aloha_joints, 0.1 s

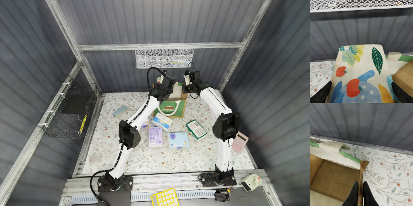R joints 12 123 120 -40 2 1, 574 -180 225, 70 14 -70, 18 -98 -1, 6. L joints -38 132 139 -38 -31 -16, 543 -10 294, 89 -5 -46, -7 -100 -3, 79. Camera -101 66 903, 62 -1 -78, -4 -100 -1
[-0.670, 2.313, 2.424, -0.669, -0.535, -0.276, 0.87, 0.216, 2.154, 2.090, -0.706, 0.029, 0.025, 0.07]

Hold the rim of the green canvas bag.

[-0.665, 2.343, 2.484, -0.661, -0.519, -0.274, 0.41, 0.216, 2.154, 2.090, -0.706, 0.029, 0.025, 0.01]
